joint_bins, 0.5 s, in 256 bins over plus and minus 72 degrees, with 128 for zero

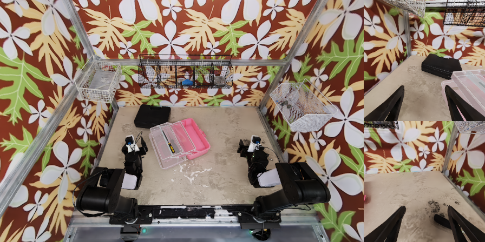R joints 1 87 8 67 10 1, 346 -327 116, 97 -15 -21, -15 -99 2, 78. L joints -7 84 8 71 -21 -4, 344 325 148, 96 25 -11, 25 -97 5, 78. Camera -108 67 878, 63 -1 -78, -1 -100 0

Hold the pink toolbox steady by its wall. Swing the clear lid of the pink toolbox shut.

143 103 150 60 128 131 110 140 94 145 50 160 107 1
